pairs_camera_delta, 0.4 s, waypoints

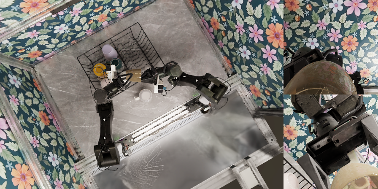R -9 -78 967, -92 34 -20, -2 -55 -83, 6. L -56 -92 932, 84 -55 1, -2 -5 -100, 88. Camera 1216, 0 -5 -100

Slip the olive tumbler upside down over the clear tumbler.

R: position x=+0 y=+0 z=-1 rotation rx=+0.0 ry=+0.0 rz=+0.0 grip=-6 | L: position x=+5 y=-13 z=+11 rotation rx=-1.6 ry=+0.6 rz=-1.4 grip=+1
